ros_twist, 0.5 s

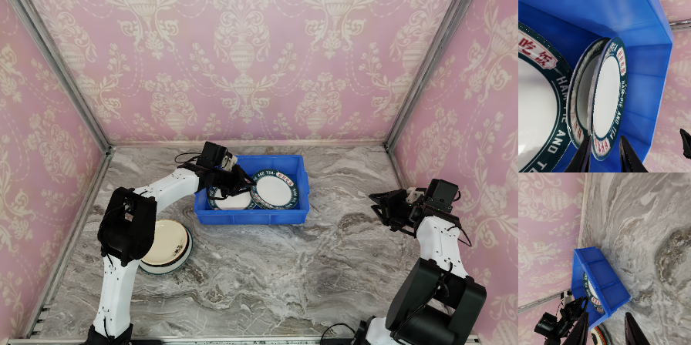R 356 -377 170, 71 40 -58, -50 -28 -82, 34. L 474 -18 92, 25 -74 -63, 10 -63 77, 28. Camera -118 -49 887, 63 0 -78, 0 -100 -1

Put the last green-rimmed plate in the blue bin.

right_twist: {linear: {x: 0.000, y: 0.000, z: 0.000}, angular: {x: 0.00, y: 0.00, z: 0.00}}
right_gripper: {position: 0.035}
left_twist: {linear: {x: -0.021, y: 0.046, z: 0.163}, angular: {x: 0.00, y: 0.01, z: -0.01}}
left_gripper: {position: 0.028}
